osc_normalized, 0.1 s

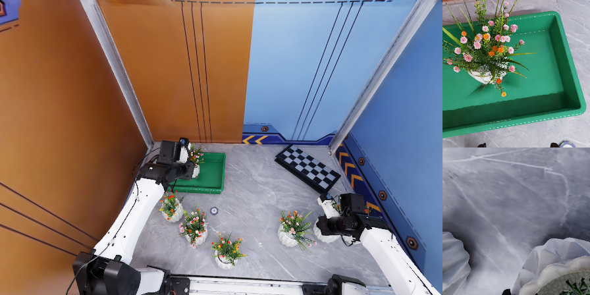R 228 -309 89, 35 13 -93, 12 -99 -10, 12. L 375 242 258, 65 -12 -75, -17 -99 1, 43. Camera -65 74 852, 68 4 -73, 4 -100 -1

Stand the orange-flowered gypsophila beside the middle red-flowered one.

[-0.008, -0.009, -0.021, 0.000, 0.001, -0.011, 1.00, 0.000, 0.000, 0.000, 0.000, 0.000, 0.000, 0.07]
